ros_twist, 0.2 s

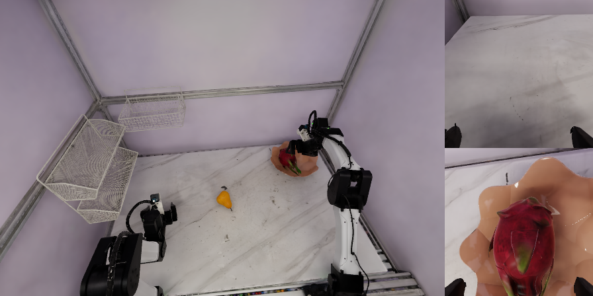R 573 -338 129, 46 30 -84, 6 -95 -30, 93. L 366 332 69, 90 15 -42, 12 -99 -8, 93. Camera -79 64 869, 70 -3 -72, -8 -100 -3

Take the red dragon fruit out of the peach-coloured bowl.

right_twist: {linear: {x: 0.048, y: 0.011, z: -0.093}, angular: {x: -0.21, y: -0.01, z: -0.01}}
right_gripper: {position: 0.093}
left_twist: {linear: {x: 0.000, y: 0.000, z: 0.000}, angular: {x: 0.00, y: 0.00, z: 0.00}}
left_gripper: {position: 0.093}
